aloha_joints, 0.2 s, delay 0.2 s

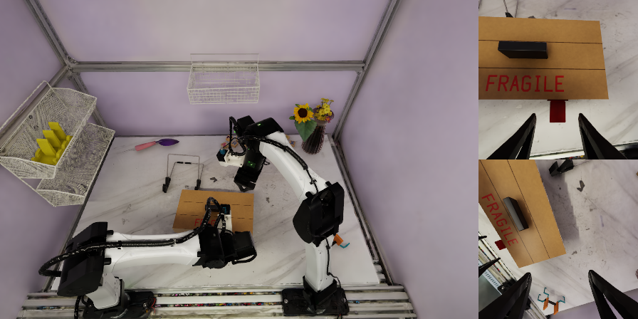R joints 27 112 116 -86 -5 -40, 335 -100 210, 5 14 -99, 93 -37 0, 80. L joints -77 100 72 -48 -33 -67, 170 -29 118, 57 -7 -82, -9 -100 2, 57. Camera -125 -61 881, 63 -2 -77, -2 -100 0
[-1.335, 1.751, 1.258, -0.845, -0.567, -1.176, 0.61, 0.480, 1.962, 2.023, -1.502, -0.090, -0.699, 0.87]

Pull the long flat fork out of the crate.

[-1.333, 1.754, 1.263, -0.859, -0.575, -1.178, 0.61, 0.479, 1.963, 2.025, -1.502, -0.090, -0.699, 0.86]
